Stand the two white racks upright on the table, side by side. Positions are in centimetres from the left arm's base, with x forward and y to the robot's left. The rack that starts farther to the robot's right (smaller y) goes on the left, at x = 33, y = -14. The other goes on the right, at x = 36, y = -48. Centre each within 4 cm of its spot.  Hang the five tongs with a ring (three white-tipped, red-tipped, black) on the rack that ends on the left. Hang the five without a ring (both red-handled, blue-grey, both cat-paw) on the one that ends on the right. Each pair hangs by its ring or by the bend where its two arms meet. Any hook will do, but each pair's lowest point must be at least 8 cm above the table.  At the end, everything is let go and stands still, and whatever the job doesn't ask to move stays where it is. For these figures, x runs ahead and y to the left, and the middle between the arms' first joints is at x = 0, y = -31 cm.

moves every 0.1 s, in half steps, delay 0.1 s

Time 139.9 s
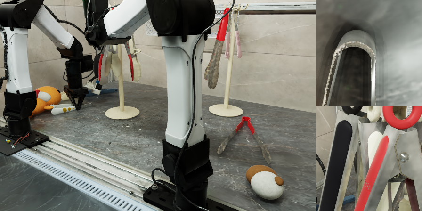C520 R462516460499507600600494502070 L416595492499600499566500425004

R597484444497496502500 L501508497
R626512476490494499500 L501508497
R643534499485494498500 L501508497
R640552502480490498500 L501508497
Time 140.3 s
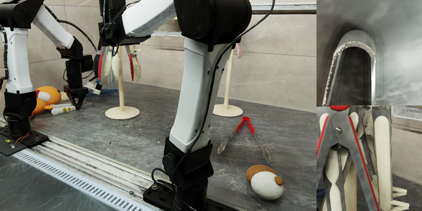C520 R480518456500512599600493501070 L416595492499600499566500425004

R628558498477486500500 L501508497
R620560492476482503500 L501508497
R614560490477482505500 L501508497
R610562491480480505500 L501508497
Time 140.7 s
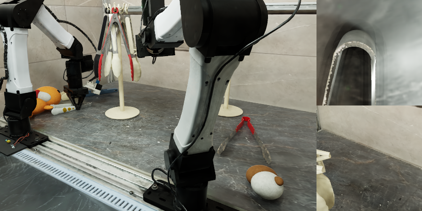C520 R505530457500526597600494502070 L416595492499600499566500425004

R605562491483478506500 L501508497
R605560494488474507500 L501508497
R604560501491474508500 L501508497
R605564506494472506496 L501508497
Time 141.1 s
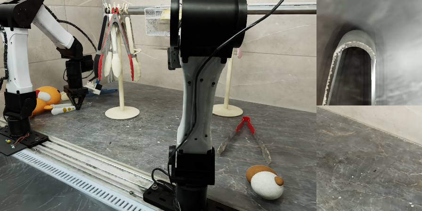C520 R531545457495539592600499506069 L416595492499600499566500425004

R605556510501470506500 L501508497
R609544513512468504500 L501508497
R615530516523468502500 L501508497
R617510522532466499500 L501508497
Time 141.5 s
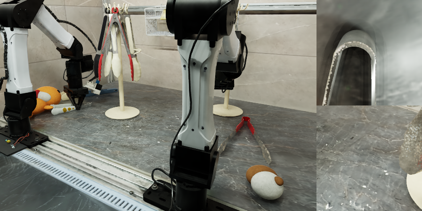C520 R550561456486544589599508512066 L416595492499600499566500425004

R618500523540466496500 L501508497
R609496531543466494500 L501508497
R598500533543466494500 L501508497
R577500544541466494495 L501508497
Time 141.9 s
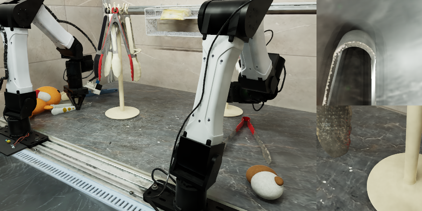C520 R571569460475532591597510523066 L416595492499600499566500425004

R563500548539468495495 L501508497
R541498555536470494500 L501508497
R528498556530474495500 L501508497
R513498555525476499500 L501508497
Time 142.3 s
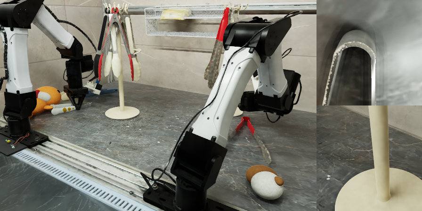C520 R580576470462517591592505538062 L416595492499600499566500425004

R506496555522480501500 L501508497
R494496551517482501500 L501508497
R482496547513484502500 L501508497
R483494537510488501500 L501508497
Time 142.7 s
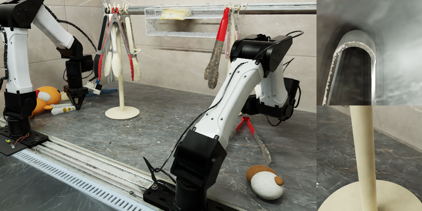C520 R580579476455511589589503545062 L416595492499600499566500425004

R489492528508492502500 L501508497
R497492518506496501500 L501508497
R502490511 L501508497
R504490507 L501508497
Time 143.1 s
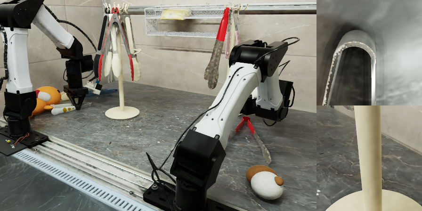C520 R578579479453509588588503547062 L416595492499600499566500425004

R503488505 L501508497
R503490505 L501508497
R503490505 L501508497
R503492505 L501508497
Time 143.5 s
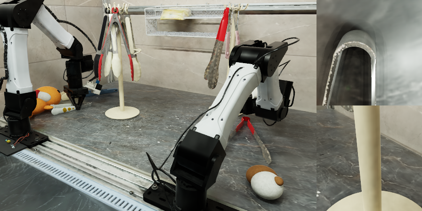C520 R579578480452508587588502548062 L416595492499600499566500425004

R502496503 L501508497
L501508497
L501508497
L501508497
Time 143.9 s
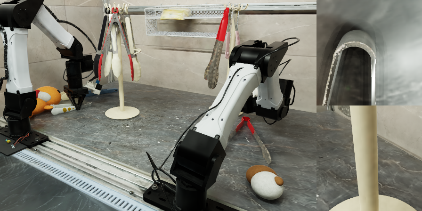C520 R579578480452508587588502548062 L416595492499600499566500425004

L501508497
L501508497
L501508497
R493500511 L501508497
R484500524 L501508497
R477500535 L501508497
R474502542 L501508497
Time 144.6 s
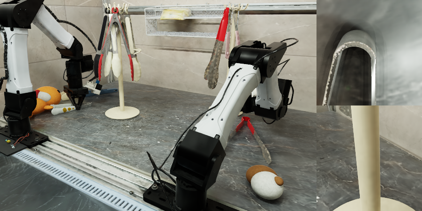C520 R576577483450508587587502550062 L416595492499600499566500425004

R480502543500504500493 L501508497
R485502540500506500493 L501508497
R492500536500506500491 L501508497
R494500532499506498494 L501508497
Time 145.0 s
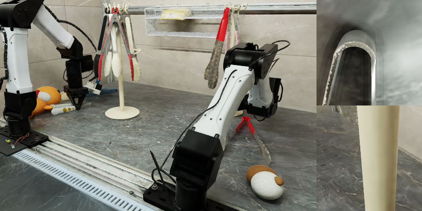C520 R571578489449508586586502551053 L416595492499600499566500425004

R496500528499506498492 L501508497
R497502525498506501495 L501508497
R498506520497506502500 L501508497
R501510516497506502500 L501508497
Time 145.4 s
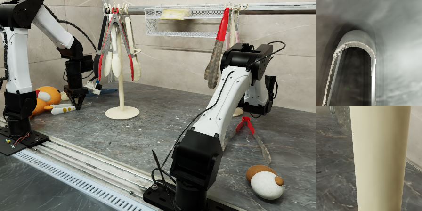C520 R570577493449507586586500551045 L416595492499600499566500425004

R502508511497506502500 L501508497
R505506509497506502500 L501508497
R508504505497506502500 L501508497
R507504503 L501508497
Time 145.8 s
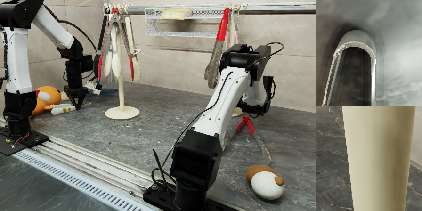C520 R569577494450507586587501550045 L416595492499600499566500425004

R507504503 L501508497
R507504503 L501508497
R506504501498504501482 L501508497
R503502501498502501482 L501508497
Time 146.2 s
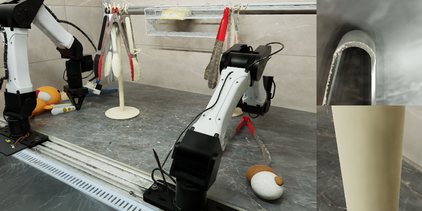C520 R570578494451508587587501549037 L416595492499600499566500425004

R503502501498500501490 L501508497
L501508497
L501508497
L501508497
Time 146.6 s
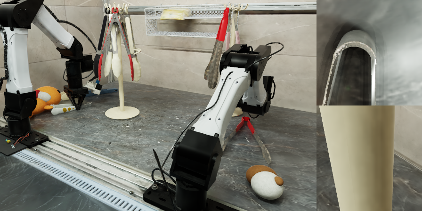C520 R570578494452508587588502548027 L416595492499600499566500425004

R499500498502500499474 L501508497
R499500498502500499474 L501508497
R499500498498500501485 L501508497
R500500500498500501485 L501508497
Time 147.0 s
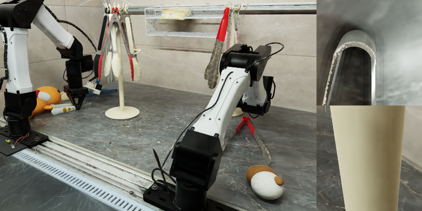C520 R570578494452508587587500549017 L416595492499600499566500425004

R500500500498500501485 L501508497
L501508497
L501508497
L501508497
L501508497
L501508497
L501508497
L501508497
L501508497
L501508497
L501508497
